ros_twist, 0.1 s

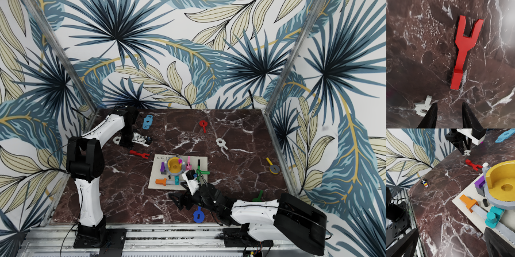R 163 -9 115, 42 85 -32, 72 -53 -45, 84. L 419 254 67, 5 13 -99, -100 8 -4, 30. Camera -113 -65 890, 62 -1 -79, -1 -100 1

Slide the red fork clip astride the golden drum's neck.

right_twist: {linear: {x: 0.000, y: 0.000, z: 0.000}, angular: {x: 0.00, y: 0.00, z: 0.00}}
right_gripper: {position: 0.084}
left_twist: {linear: {x: -0.004, y: -0.001, z: -0.018}, angular: {x: 0.00, y: -0.11, z: 0.55}}
left_gripper: {position: 0.030}
